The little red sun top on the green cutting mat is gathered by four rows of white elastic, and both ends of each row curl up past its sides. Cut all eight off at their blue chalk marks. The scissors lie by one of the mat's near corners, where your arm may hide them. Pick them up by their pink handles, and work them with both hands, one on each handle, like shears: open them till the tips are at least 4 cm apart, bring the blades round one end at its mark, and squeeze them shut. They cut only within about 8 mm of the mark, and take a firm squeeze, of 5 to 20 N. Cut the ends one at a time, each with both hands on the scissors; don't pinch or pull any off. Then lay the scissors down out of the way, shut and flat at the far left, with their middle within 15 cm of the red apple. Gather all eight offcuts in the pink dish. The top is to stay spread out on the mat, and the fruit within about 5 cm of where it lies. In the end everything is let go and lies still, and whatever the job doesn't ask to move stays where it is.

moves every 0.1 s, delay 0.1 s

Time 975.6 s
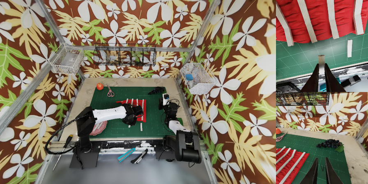C553 R549678372475521594597500526020 L483703324501600501596500473012

L451490504500504501490
L452490505500504500490
L452490506501504499490
L452492505501504499490
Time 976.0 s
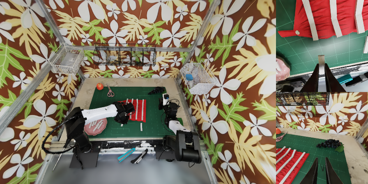C553 R549678372475521594597500526020 L466700326499600500596501473012

L452493504501505499490
L453495504501505499490
L453497504501505499490
L453498503501505499490
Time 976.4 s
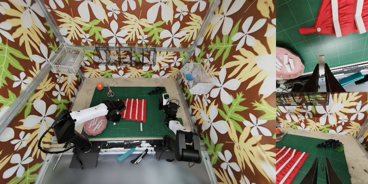C553 R549678372475521594597500526020 L451699328499600501596501473012

L454500503501506499490
L454501503501506499490
L455503503501506499490
L456505504501506499490
